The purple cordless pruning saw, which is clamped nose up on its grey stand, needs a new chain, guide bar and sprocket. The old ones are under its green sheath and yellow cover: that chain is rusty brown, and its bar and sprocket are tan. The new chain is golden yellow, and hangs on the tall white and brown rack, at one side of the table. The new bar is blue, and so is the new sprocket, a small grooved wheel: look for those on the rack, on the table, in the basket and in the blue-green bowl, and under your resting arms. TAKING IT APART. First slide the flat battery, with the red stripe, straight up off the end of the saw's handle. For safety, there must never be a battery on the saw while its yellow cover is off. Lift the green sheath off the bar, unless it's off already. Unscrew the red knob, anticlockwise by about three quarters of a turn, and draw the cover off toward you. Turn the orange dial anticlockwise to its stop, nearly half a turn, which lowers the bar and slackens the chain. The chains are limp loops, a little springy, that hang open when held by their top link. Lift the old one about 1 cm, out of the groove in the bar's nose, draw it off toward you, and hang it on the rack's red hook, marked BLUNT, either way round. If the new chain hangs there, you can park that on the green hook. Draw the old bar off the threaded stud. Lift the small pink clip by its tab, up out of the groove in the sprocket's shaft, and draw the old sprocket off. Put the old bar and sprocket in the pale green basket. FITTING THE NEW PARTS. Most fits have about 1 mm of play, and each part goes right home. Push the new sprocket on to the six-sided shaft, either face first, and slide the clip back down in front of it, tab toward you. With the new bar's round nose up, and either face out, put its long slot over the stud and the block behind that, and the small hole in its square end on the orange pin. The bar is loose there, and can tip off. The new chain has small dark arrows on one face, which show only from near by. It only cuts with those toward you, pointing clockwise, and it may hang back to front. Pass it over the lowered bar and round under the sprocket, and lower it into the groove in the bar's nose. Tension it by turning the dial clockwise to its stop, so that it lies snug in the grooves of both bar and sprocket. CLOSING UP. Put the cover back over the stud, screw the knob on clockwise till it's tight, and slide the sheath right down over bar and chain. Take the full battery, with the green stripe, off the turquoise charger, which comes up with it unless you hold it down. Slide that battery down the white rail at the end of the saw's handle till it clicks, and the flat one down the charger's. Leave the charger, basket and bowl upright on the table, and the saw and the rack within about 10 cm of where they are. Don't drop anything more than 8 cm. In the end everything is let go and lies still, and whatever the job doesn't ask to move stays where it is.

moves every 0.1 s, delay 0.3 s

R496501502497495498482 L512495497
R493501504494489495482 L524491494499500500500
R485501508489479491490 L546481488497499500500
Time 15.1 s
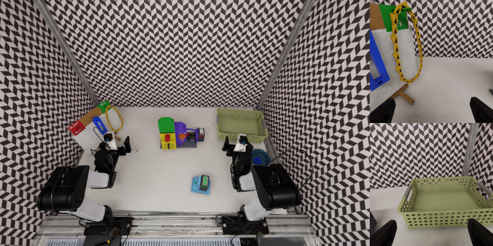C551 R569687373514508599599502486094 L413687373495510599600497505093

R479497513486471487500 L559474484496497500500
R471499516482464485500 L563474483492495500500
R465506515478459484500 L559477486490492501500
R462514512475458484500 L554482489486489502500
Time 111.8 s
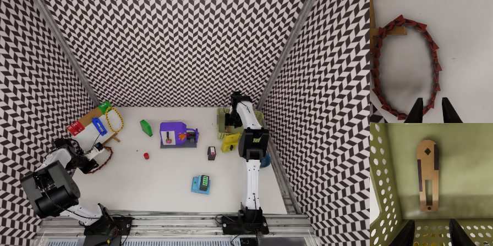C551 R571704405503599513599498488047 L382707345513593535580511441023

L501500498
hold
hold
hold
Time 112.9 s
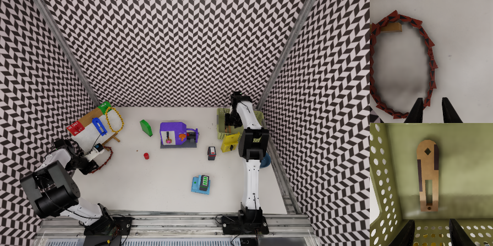C551 R571704405503599513599498488047 L383708344514594532580508441023

L503511511
L503510510
L503508508
L503509507
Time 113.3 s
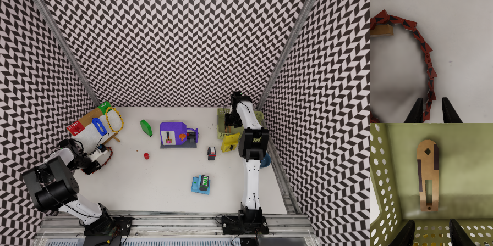C551 R571704405503599513599498488047 L384712346516594530579506438023

L503509507
L503508507
L504509507
L503510507
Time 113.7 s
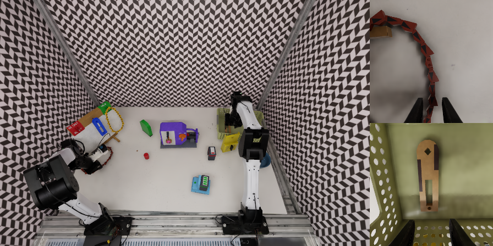C551 R571704405503599513599498488047 L385715347516594531578507438023

L503509506
L503506506
L502504505
L502503505
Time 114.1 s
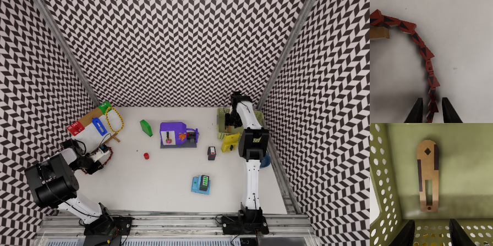C551 R571704405503599513599498488047 L385717347516594531578507438023

L502503504
L503503504
L502503503
L502502502
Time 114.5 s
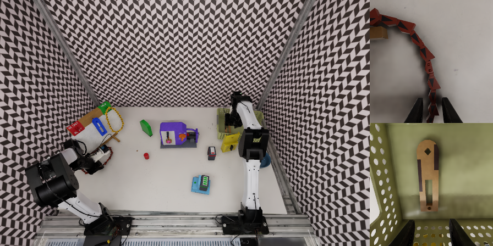C551 R571704405503599513599498488047 L385717348516594531578507438023

hold
hold
hold
L500500500499501500477
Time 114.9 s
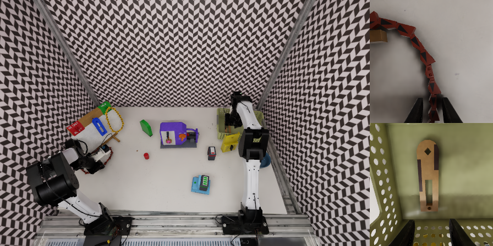C551 R571704405503599513599498488047 L386718349516594531578507438023

L500500500499501500477
L500500500500501500491
L499500501500501500493
L499500501500501500493
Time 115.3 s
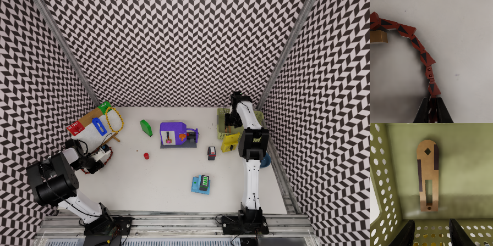C551 R571704405503599513599498488047 L386718349516593532579507439009

L499499501500500500493
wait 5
L504493497496496495493
L509487496493492490493
L514481494490487485493
L518477493489483482493
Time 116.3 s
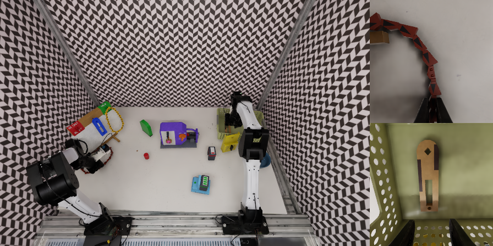C551 R571704405503599513599498488047 L385718349516594531579507439008

L522475490490478480493
L525474490491474480493
L527474490494470481493
L528472488495468482493
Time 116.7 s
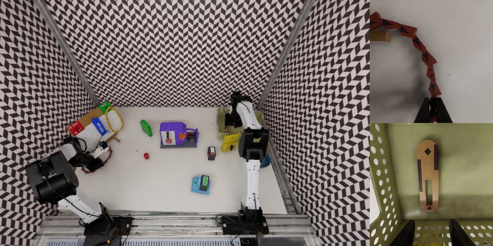C551 R571704405503599513599498488047 L388714348524594525585492447008

L529471489496467482493
L529471490497467482493
L528472493498467481493
L527473494499467481493
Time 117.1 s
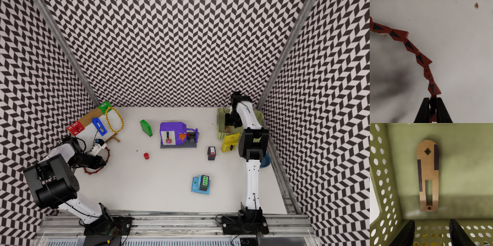C551 R571704405503599513599498488047 L393709346532591526592477469008

L525472496501468481493
L524471499503468481493
L522469502505468481493
L520469505507469481493
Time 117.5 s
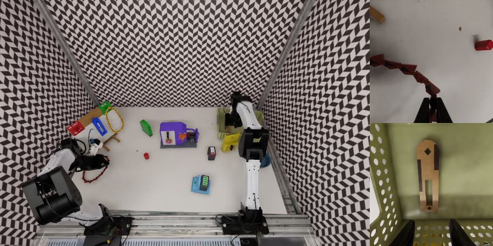C551 R571704405503599513599498488047 L400702343536587535593462498008

L518468507509469481493
L516468508510469481493
L513467509512469481493
L510466511513469482493
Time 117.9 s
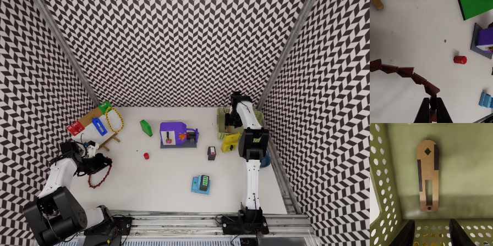C551 R571704405503599513599498488047 L408693341537579549579445527008

L507466512515469483493
L503465514516469485493
L497465515518468487493
L492464516520467489493
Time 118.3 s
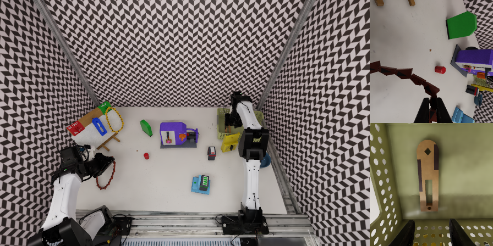C551 R571704405503599513599498488047 L414686341533568565559431542008

L487463516522465491493
L483461517523464493493
L478459517524463495493
L473458517526461496493
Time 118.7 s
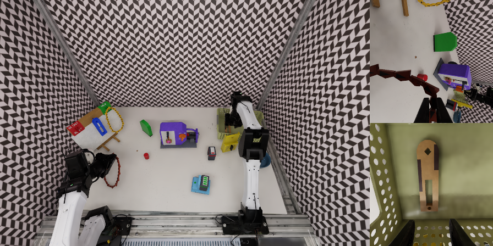C551 R571704405503599513599498488047 L418680342522556580539420545008

L468459516526460498493
L465457514527459500493
L460455514528458503493
L459457512528458504493
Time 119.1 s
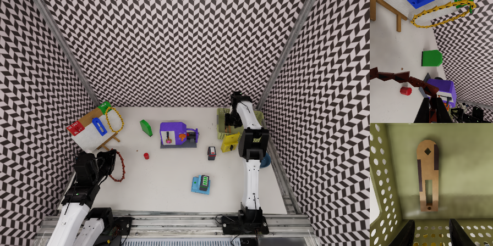C551 R571704405503599513599498488047 L419674344506544590527413541008

L457459510527459506493
L456457507527460507493
L456456505526460508493
L457456503524461510493
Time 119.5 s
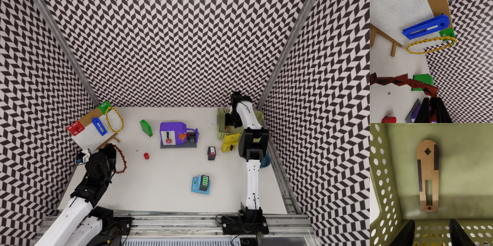C551 R571704405503599513599498488047 L415669350476529593521408534008

L457459501521463510493
L456459500520464511493
L455457500518466510493
L454456500517467510493
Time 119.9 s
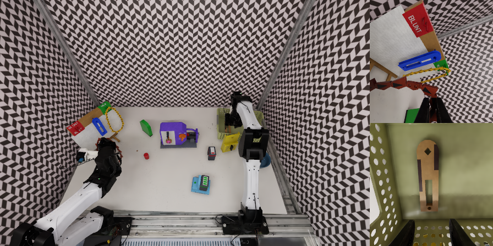C551 R571704405503599513599498488047 L406666357442511580524408531008

L459460499516472507493
L464466498514477506493
L470471497512484503493
L473475498510489502493
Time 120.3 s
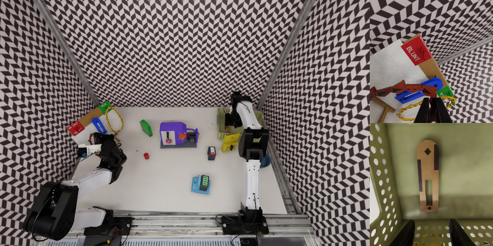C551 R571704405503599513599498488047 L395663362420498561529411535008

L482479496509494501493
L489484495508496500493
L496488495506498500493
L497488496506499500493
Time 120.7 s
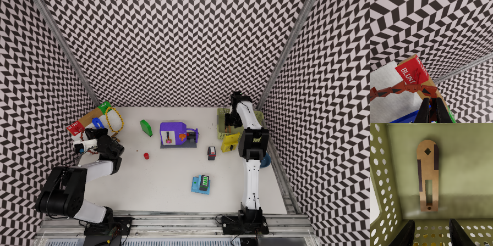C551 R571704405503599513599498488047 L386659364412491547528410534008

L497489496506499500493
L497489496506499500493
L497490496505499500493
L497492497504499500493
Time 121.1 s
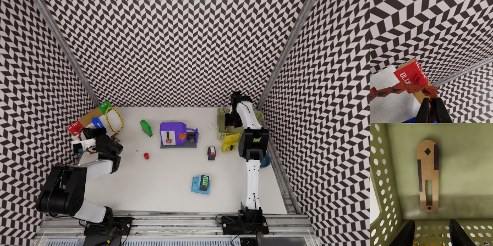C551 R571704405503599513599498488047 L385658364412490546527410534008

L498494498
L499496498
L500498499
hold
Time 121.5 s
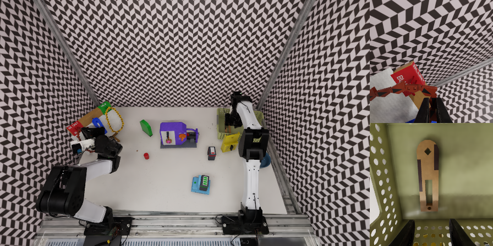C551 R571704405503599513599498488047 L385656364411488545527409530008

hold
L497499501
L494499503
L491500505
L491502508
L492504510
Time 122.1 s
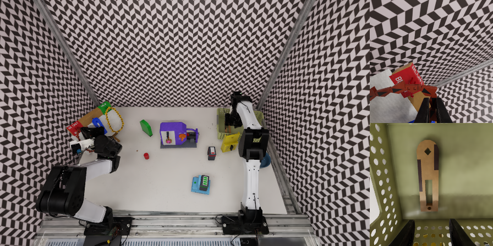C551 R571704405503599513599498488047 L384656363411488544527408529008

L492506511498503499493
L492508512497503499493
L492510513497503499493
L493510513497503500493
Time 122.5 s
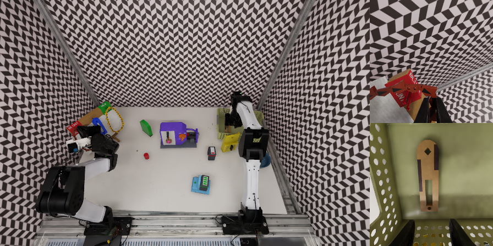C551 R571704405503599513599498488047 L381654364410487542527408528008

L494510512497503500493
L496511511497502499493
L496510511497502499493
L495510511498502499493
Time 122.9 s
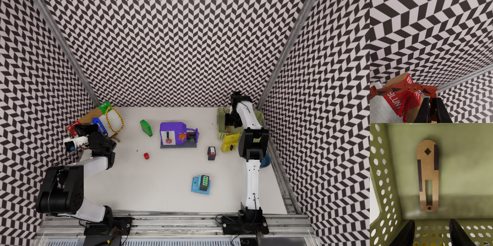C551 R571704405503599513599498488047 L377653365411487543527408527008

L495511510497502499493
L497511509497502499493
L500510508498502499493
L501509507
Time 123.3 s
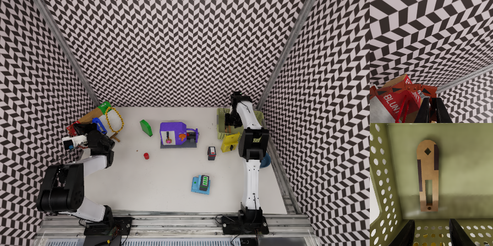C551 R571704405503599513599498488047 L375654367411486543527408528008

L500510506
L500509505
L500509505
L500508504
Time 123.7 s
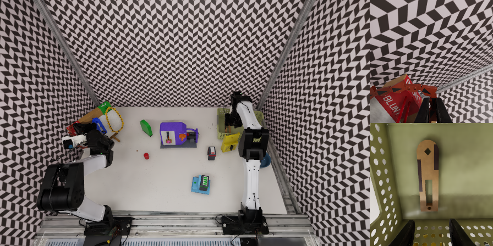C551 R571704405503599513599498488047 L375654368411487544528408528008

L500505503
L500502501
hold
hold
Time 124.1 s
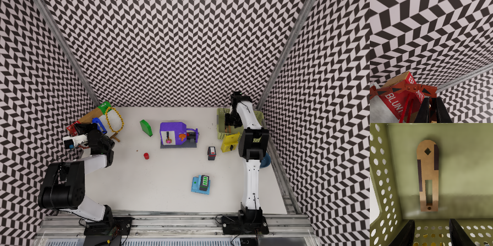C551 R571704405503599513599498488047 L375656369412488545527408529008

hold
L502502502499499501493
L503505505498499501493
L505506507497499502493
L506505506498498502493
L506503504499497503493
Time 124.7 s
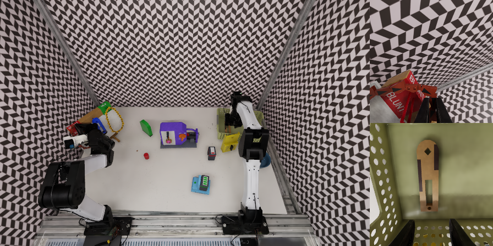C551 R571704405503599513599498488047 L375657370412488545527408529008

L508503504499498503493
L508506503498498503493
L507509502497498502493
L504510499497498502493
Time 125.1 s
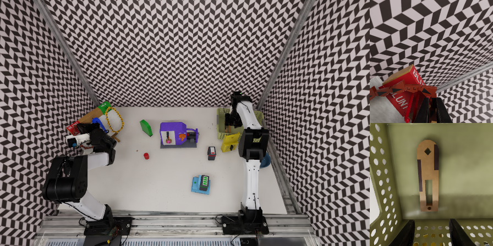C551 R571704405503599513599498488047 L375659372411488545528410533008

L503511498497498502493
L502512497496498502493
L502515497495498502493
L502518497494499502493
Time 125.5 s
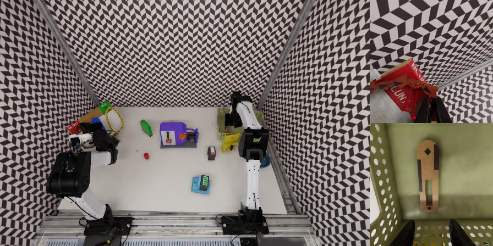C551 R571704405503599513599498488047 L376661374412486545530410533008

L502520497493499501493
L501520496492499501493
L501519496492499500493
L501514496494499500493
